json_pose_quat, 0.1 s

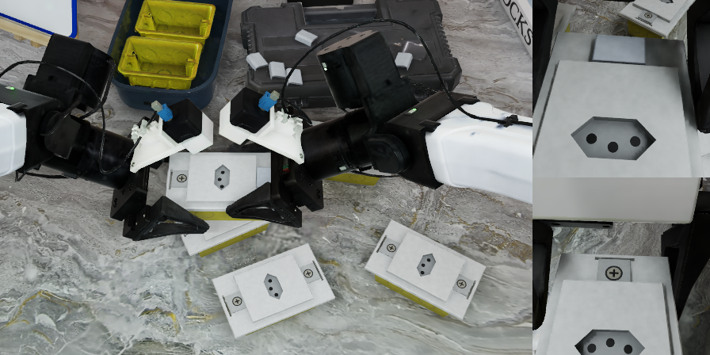R 270 27 147, 0 86 -51, 100 -1 -1, 77. L 265 75 126, -2 -82 -57, -100 -2 6, 86. Camera -110 3 746, 54 -1 -84, -1 -100 1
{"right": {"position": [0.270, 0.027, 0.147], "rotation": [0.352, -0.618, -0.611, -0.348], "gripper": 0.077}, "left": {"position": [0.265, 0.075, 0.126], "rotation": [0.345, 0.642, -0.611, 0.310], "gripper": 0.086}}

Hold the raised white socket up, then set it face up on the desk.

{"right": {"position": [0.269, 0.027, 0.147], "gripper": 0.036}, "left": {"position": [0.266, 0.070, 0.141], "rotation": [0.340, 0.620, -0.620, 0.340], "gripper": 0.087}}
